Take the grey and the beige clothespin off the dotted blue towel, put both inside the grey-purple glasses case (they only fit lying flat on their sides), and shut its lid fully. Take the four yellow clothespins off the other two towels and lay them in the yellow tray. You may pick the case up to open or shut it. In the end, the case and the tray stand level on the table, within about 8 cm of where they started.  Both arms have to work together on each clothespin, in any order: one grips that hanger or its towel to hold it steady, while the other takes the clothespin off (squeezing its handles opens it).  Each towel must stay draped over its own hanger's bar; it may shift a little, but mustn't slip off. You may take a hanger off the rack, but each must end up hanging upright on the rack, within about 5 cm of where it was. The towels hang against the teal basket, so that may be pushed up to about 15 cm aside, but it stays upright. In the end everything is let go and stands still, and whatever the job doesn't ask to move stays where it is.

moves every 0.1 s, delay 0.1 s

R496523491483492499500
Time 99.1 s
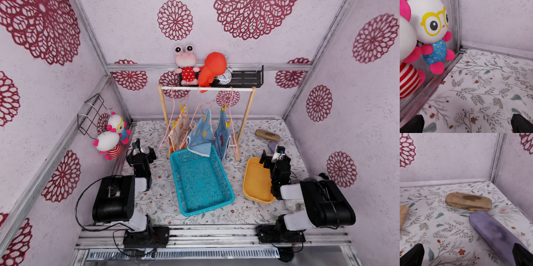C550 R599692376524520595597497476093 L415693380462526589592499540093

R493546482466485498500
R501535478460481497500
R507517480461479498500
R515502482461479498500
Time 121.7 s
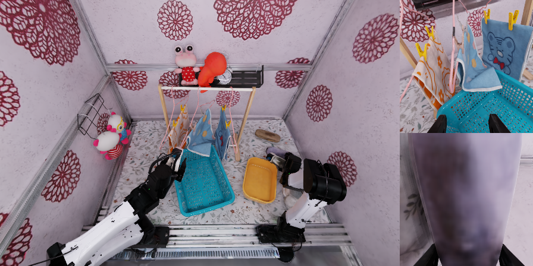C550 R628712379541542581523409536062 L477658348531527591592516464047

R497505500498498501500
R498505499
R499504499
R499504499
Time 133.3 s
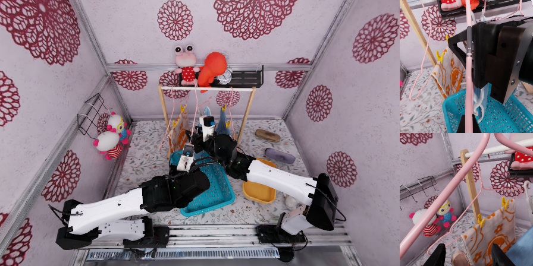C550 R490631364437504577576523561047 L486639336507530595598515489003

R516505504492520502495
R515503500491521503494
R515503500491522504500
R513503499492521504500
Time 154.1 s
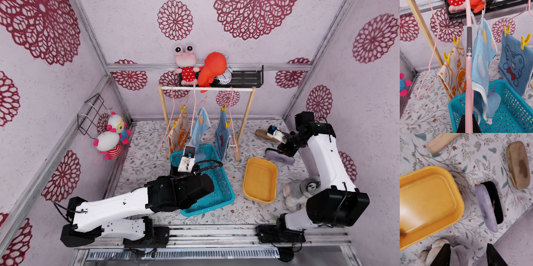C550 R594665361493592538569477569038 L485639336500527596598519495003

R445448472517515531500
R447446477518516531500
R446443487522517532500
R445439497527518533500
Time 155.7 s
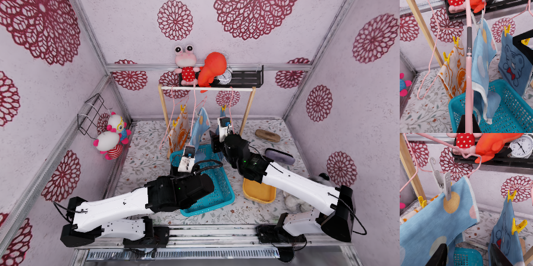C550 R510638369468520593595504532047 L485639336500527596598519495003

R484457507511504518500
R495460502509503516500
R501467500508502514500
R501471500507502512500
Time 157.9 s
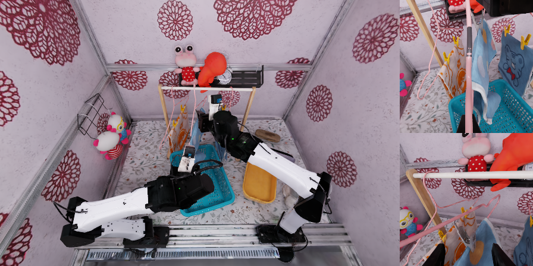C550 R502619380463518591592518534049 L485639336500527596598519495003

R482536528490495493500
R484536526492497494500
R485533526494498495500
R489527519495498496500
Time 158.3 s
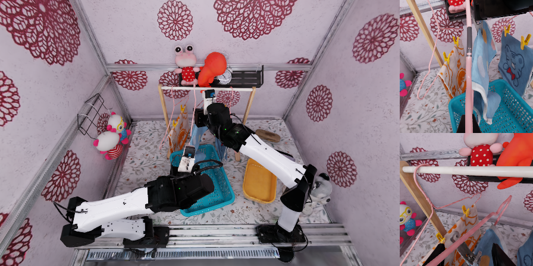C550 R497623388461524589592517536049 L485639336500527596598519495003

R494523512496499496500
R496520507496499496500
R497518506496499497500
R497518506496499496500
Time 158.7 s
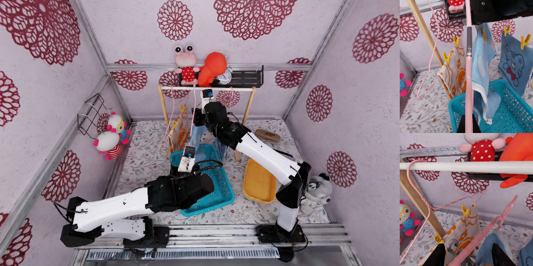C550 R496625390461525588592517536049 L485639336500527596598519495003

R497519506496499496500
R497518506497499497500
R498515504497499497500
R499509502
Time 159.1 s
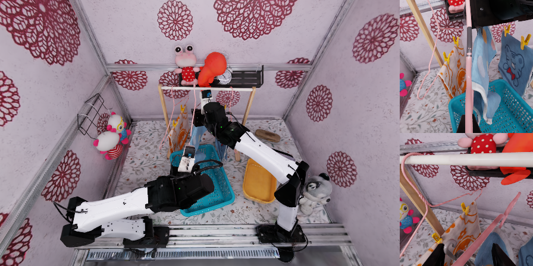C550 R496628392461528588592516536049 L485639336500527596598519495003

R499505500
R500502500
hold
hold
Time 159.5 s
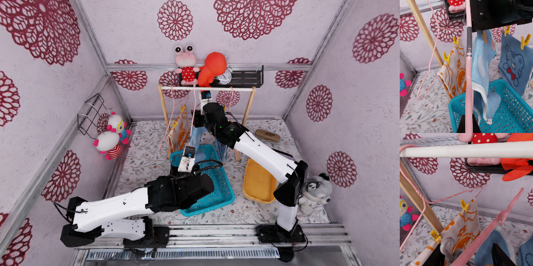C550 R495630392461530587592516536049 L485639336500527596598519495003

hold
R505503502500504500495
R510505503499507499495
R511505502498510499493
R511505500497512499495
R508503498497513500495
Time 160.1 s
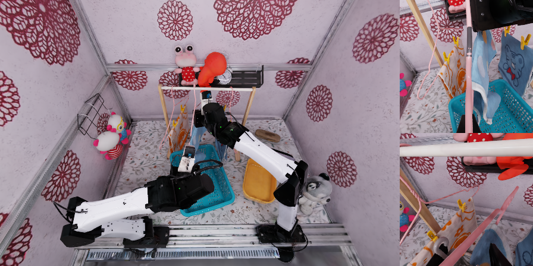C550 R497631392465532588594515532042 L485639336500527596598519495003

R508497498498514501500
R507494497499513501500
R508494497500512501500
R507494498500510501495
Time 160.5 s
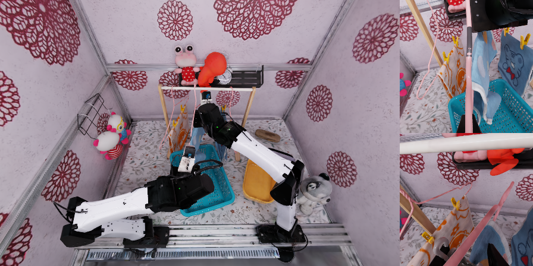C550 R497631392472534590596516524040 L486639336500527596598519495003

R506492498501508501495
R505492498501506501500
R506493499502505501500
R506493499502505501500
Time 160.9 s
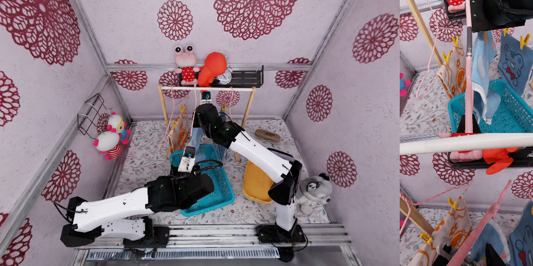C550 R498631391476534591597516520036 L486639336500527596598519494003

R505493499502504501500
R505493499502504501500
R505493499502504501500
R504493499502504501495
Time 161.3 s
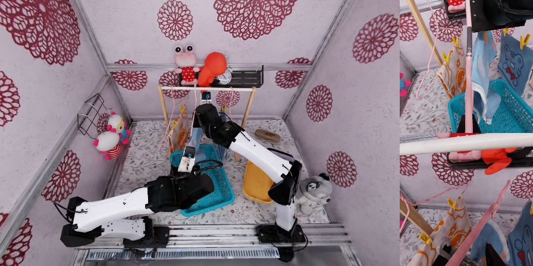C550 R498631391477534591597516519036 L486639336500527596598519494003

R503493498501503501495
R503493498501502501492
R501495498501501501492
R500497498500500501492
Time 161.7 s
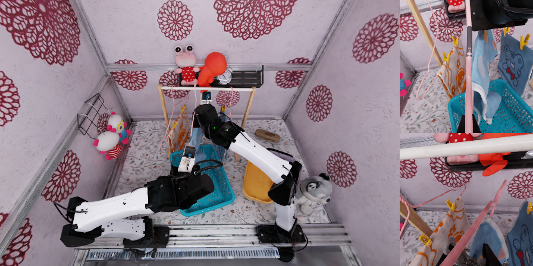C550 R498630391479533592597516516029 L486639336500527596598519495003

R500498498500499501492
R499498499500499501492
R499498498500499501492
R498498498500498500492
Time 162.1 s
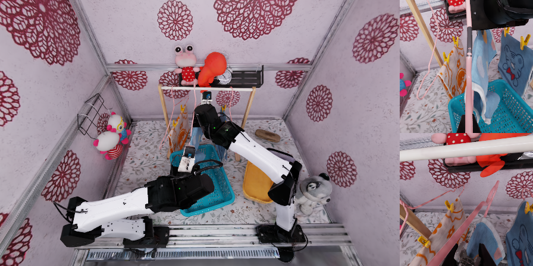C550 R499629391480533592598516515021 L486639336500527596598519495003

R499498498500498500492
R499498499500499500492
R499499498500498500506
R499499498
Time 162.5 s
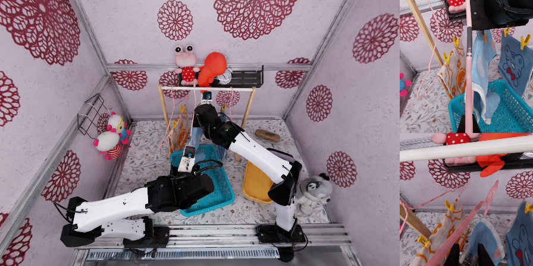C550 R499629391481533592598516515020 L485639336500527596598519495003

R499499499
R499499498
R499498499
R500499499
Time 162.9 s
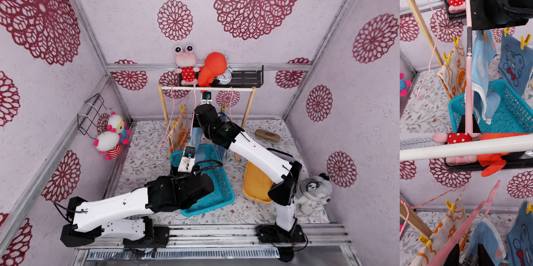C550 R498630391480533592597516516020 L485639336500527596598519495003

R500498499
hold
R501498499
R498497498501494500500 L504501500497502490498
R494496497501488501500 L508502499494503479498
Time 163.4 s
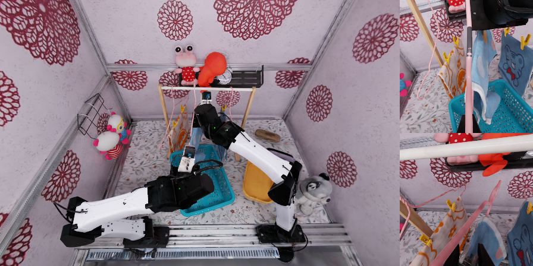C550 R498630390478533592597516517020 L485639336500527596598519495003

R497496498501487500500 L509502499493504470498
R501495501501490500500 L507501499492503465498
R502493502500493500500 L505501499492503467498
R501492502500496500500 L504501499493503469498
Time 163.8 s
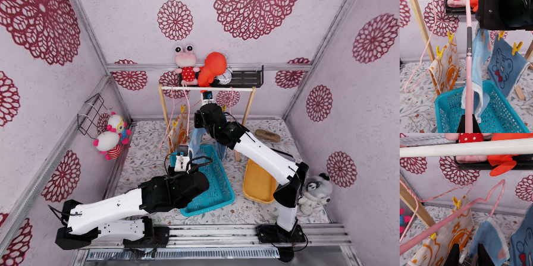C550 R498629389469534589595516527020 L486639336507530595600497493003

R500490501 L504502500494502476498
R501486501499499499500 L504501500496502482498
R502484502 L505500500497502488498
R502488504 L505501500498502492498
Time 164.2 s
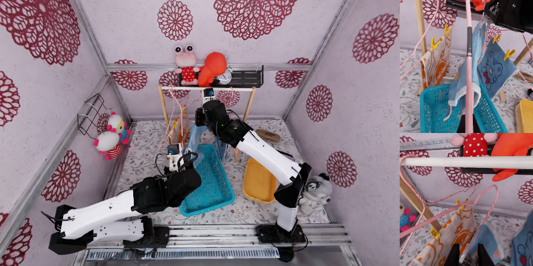C550 R499620388465531589594517530020 L485639336513532594597477494003

R499496508498500498500 L505500499498502493498
R495501511497500497500 L505500500498502494498
R494509511497501497500 L504500500498502495498
R494513510496501496500 L504500500499502495498
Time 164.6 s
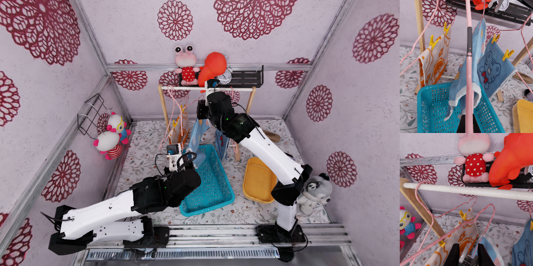C550 R500613388465527590593519531020 L485639336514533593597475494003

R496519508496501496500 L504499499499502496498
R495518508496500496500 L503499499500501497498
R495518508497500497500 L502499500
R495518508497500497500
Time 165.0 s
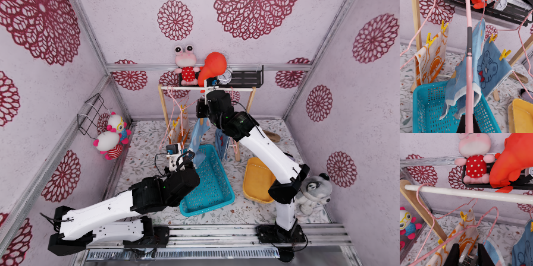C550 R500613388465528589593519531020 L486639335517533593596471493003

R496516507497501497500
R497513506498501498500
R499507503
R501498501
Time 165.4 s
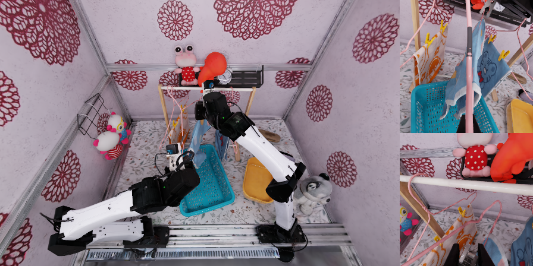C550 R498618390466532588594517530020 L486639336517532593595470493003

R502495500
R502495499
R502495499
R502495499
R502496499
R502495499
R502496499
R502496499
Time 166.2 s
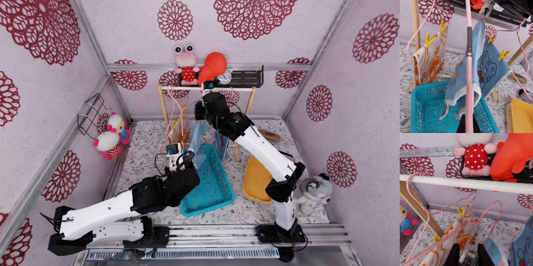C550 R498618390466532588594517530020 L486639336517533593595471493003

R502496499
R502496499
R502496499
R511494492501499501500
R520492486501497501500
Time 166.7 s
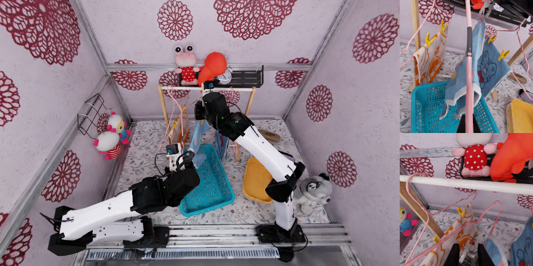C550 R499618390467532589594516530020 L486639336517533593595471493003

R535497473499495499500
R544498465498493497500
R548509455495489493500
R548517450493486490500
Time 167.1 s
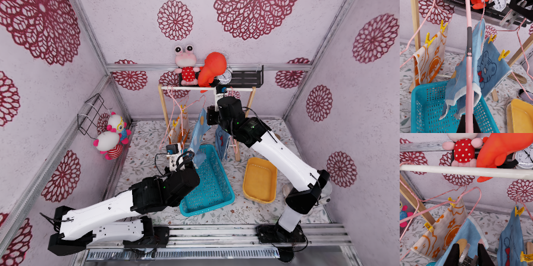C550 R513618382466535587594515530020 L486639336517533593595471493003

R546530445490483487500 L502498504502503507498
R546540442487482484500 L504496509503507513498
R544544439485479482500 L503494517505508519498
R544546437485477481500 L502493522506509522498
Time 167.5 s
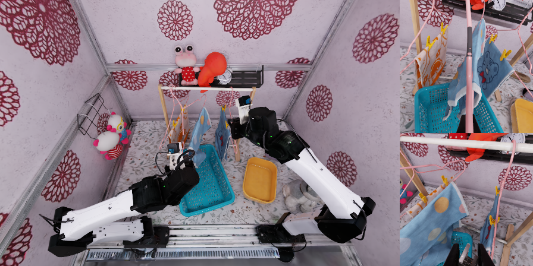C550 R532622365462543582592509539020 L485639337516532593597477491003

R545547442485476479500 L503494525506509524498
R547548446485475477500 L503495527506509526498
R550549464486478475500 L507495526506510523498
R551552479486480474500 L510494524506511520498
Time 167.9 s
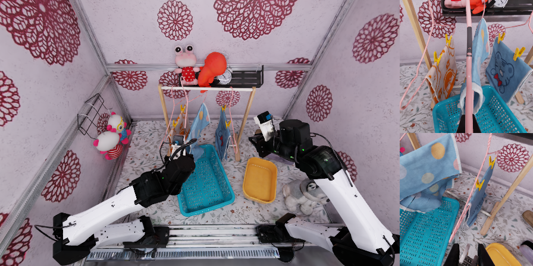C550 R553630350460556573587497550020 L483638345511531594599501488003

R550555500484483473500 L512494524505513514498
R547555514484485473500 L513495525504514509498
R540555528483485473500 L509499530503514505498
R536551535484485474500 L508503532502513503498
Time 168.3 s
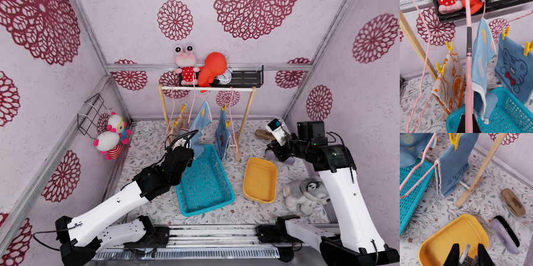C550 R573643352475573564581480555020 L482639354511531594597517483003

R534548539485485474500 L508504532502513501498
R536543541486486474500 L511503530502514499498
R537542541485485476500 L510502529502514498498
R538542541483485477500 L509502529502512498498
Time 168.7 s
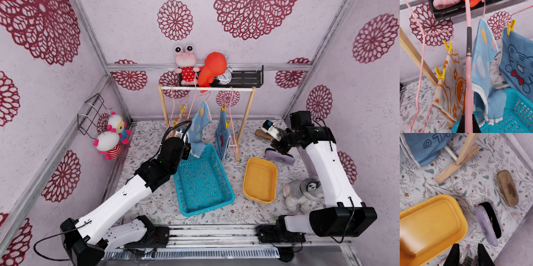C550 R586659366490587549569471566020 L479644364514534593595520478003

R539543541481484479500 L508497527504510497498
R538544539478484481500 L507494525505508496498
R536547538477484485500 L509495517506508496498
R534550537476485488500 L510499510507507495498
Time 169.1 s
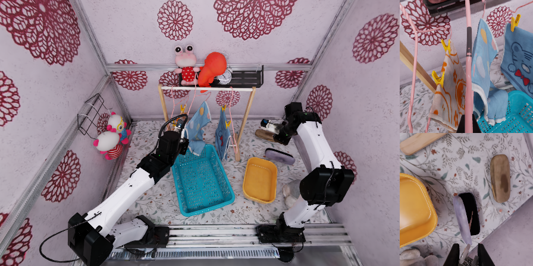C550 R599671382504594535554468578020 L477647372517536592595520474003

R529555528476487494500 L512509505507507496498
R524559519476489498500 L511515504506506496498
R518562507476492502500 L509519503506505496498
R514562501476494504500 L508519502505504496498
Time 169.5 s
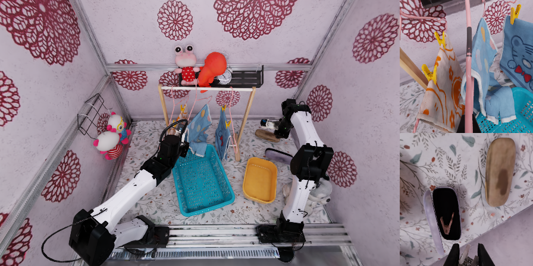C550 R610686397510597521544476587020 L477656373519536591594520472003

R509554496479496505500 L507516502505504497498
R505546493482497506500 L508513502504504497498
R499531488486498505500 L508505503503504498498
R495519486489498505500 L508502502502504499498
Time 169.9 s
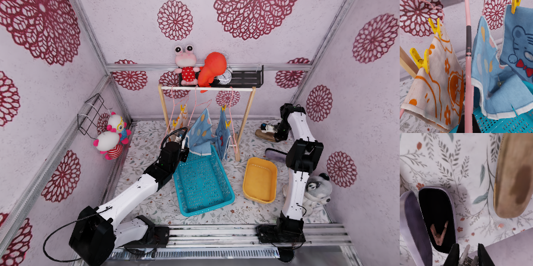C550 R615700401509599510543487589020 L477664372520534592594520473003

R492513486490498505500 L507500502501504499498
R492512486490498505500 L507500501501504499498
R492512486490498505500 L507500501501504499498
R492514486490498505500 L507500501500504499498
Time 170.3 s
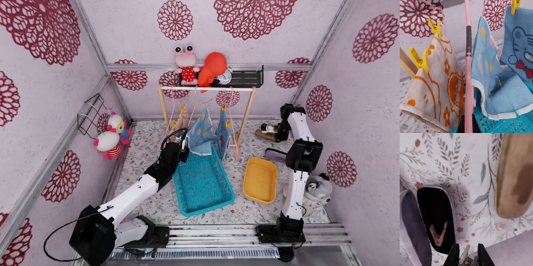C550 R616700401509599509543488590020 L477664373520533592594519473003

R492515486490498504500 L506500501500504500498
R493511489493498504500 L505500500500503500498
R495505493496499503500 L503499500
R496499497
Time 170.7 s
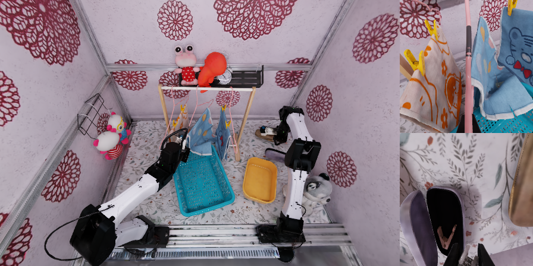C550 R614704398506600501542497591020 L479665373522533592594519471003

R498499499
hold
R500499502
hold
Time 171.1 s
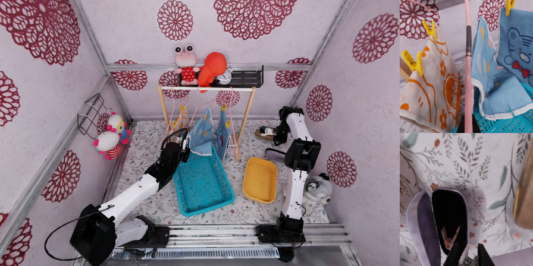C550 R614704397504600500541498591020 L479665373523533592593519470003

hold
hold
hold
R499506498498500501500 L499499500500500500518
R498512496496499502500 L499499500500500500518
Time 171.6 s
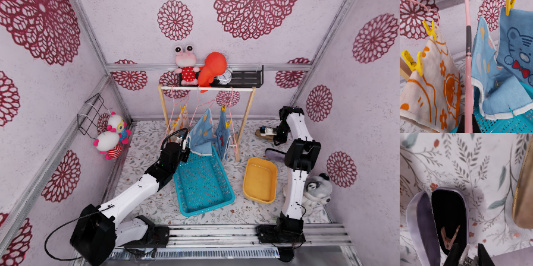C550 R614704397504600500541498591020 L479665373523533592593519470007

R496519494494499503500 L499499500500500500534
R495524492492499503500 L500499500500500500522
R495523491492499503500 L500499499500500500527
R495522489492500503500 L500499499500500500517
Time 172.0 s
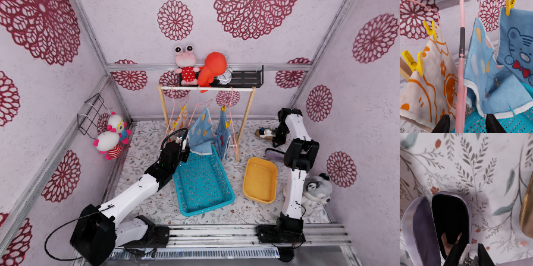C550 R613708397502600496541503591020 L479665373523533592593519470044

R496518489492500503500 L493503486497498502509
R495517487492500503500 L486506473494496504500
R495516487492500503500 L481497458496495503500
R496514487493500503500 L478490448498494501500
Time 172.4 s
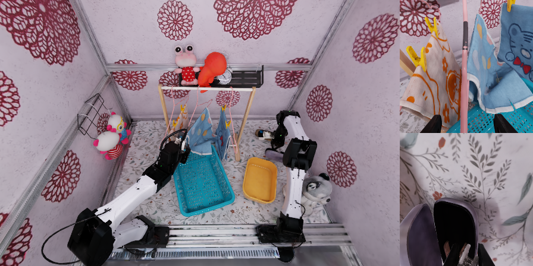C550 R612713395500600491541508591020 L476662368521534591593521471057

R497511488494500502500 L479488449500491499500
R497509489495500502500 L481489455500488497500
R497507491495499501500 L495498465499485496500
R497506492496499501500 L507502471498483495500
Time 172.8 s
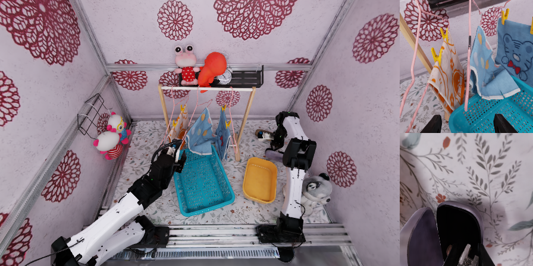C550 R612715394499599489541511591020 L474654354520529594595518474057

R498506493496500501500 L531502475499483496500
R499506493496500501500 L546498476500483495500
R499505493497500501500 L556499479501482497500
R498504494 L557498481503480497500
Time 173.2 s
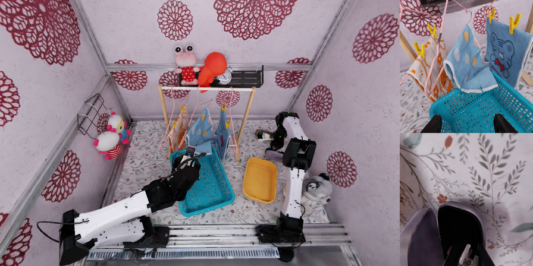C550 R612715393499599487541512591020 L492655344516532593596516478057

R499502496 L556493486505479497495
R500497501 L558490489507480496495
R500496503 L556490494507482496492
R500496503 L552491496507484497495
